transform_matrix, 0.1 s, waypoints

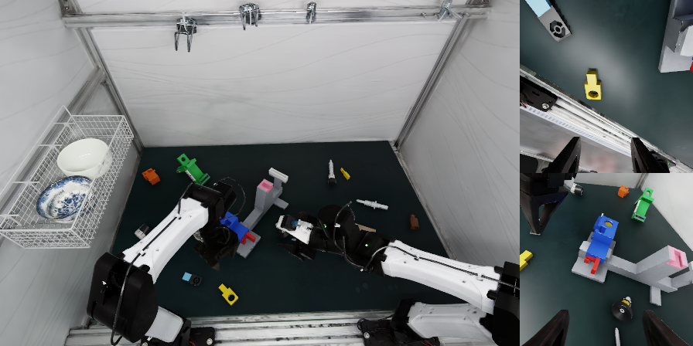R 233 -5 172, 46 71 -53, 89 -36 27, 69. L 174 175 136, -22 -14 -96, 69 -73 -5, 49. Camera -129 82 875, 64 -2 -77, -4 -100 -1
right matrix: -0.001 0.890 0.455 0.233 0.597 -0.365 0.715 -0.005 0.803 0.273 -0.531 0.172; gripper: 0.069
left matrix: 0.692 0.686 -0.225 0.174 0.673 -0.726 -0.141 0.175 -0.260 -0.054 -0.964 0.136; gripper: 0.049

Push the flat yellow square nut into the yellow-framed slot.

right matrix: -0.012 0.891 0.454 0.233 0.599 -0.357 0.716 -0.005 0.800 0.280 -0.530 0.172
left matrix: 0.708 0.705 -0.042 0.180 0.704 -0.709 -0.035 0.190 -0.055 -0.004 -0.998 0.106; gripper: 0.050
